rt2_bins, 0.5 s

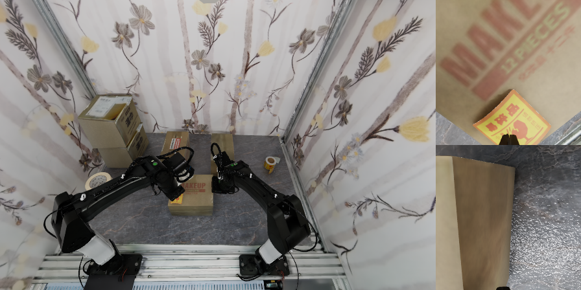R 279 -109 119, 13 28 -95, 6 -96 -28, 0. L 238 73 163, 11 -12 -99, -71 -71 1, 0. Camera -111 -86 883, 67 -2 -75, 0 -100 3

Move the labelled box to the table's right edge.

0 128 128 128 128 128 128 255 127 133 142 126 126 127 255
